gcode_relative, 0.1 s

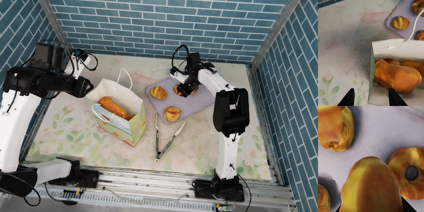R 458 -141 80, 26 24 -94, 80 -59 7, 57. L 269 243 315, 57 -23 -79, -37 -93 0, 44. Camera -154 -47 884, 53 2 -85, 8 -100 2

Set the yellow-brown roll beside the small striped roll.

T1 G91 G1 X-6.0 Y5.2 Z-6.0 A-0.1 B-0.7 C-4.1 S50.3
T2 G91 G1 X0.0 Y0.0 Z0.0 A0.0 B0.0 C0.0 S44.7
